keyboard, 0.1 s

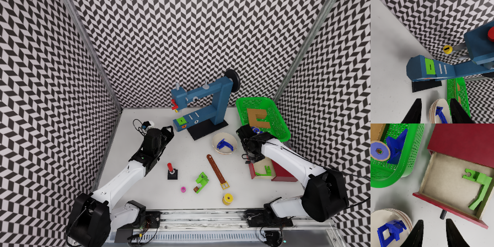R 341 754 400, 35 89 31, 34 19 -92, 33. L -95 654 483, 28 34 90, 57 -81 13, 36. Camera 884, -1 78 63, 100 2 0

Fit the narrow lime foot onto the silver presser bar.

R> d11 f2 s6 k1 e3 j1
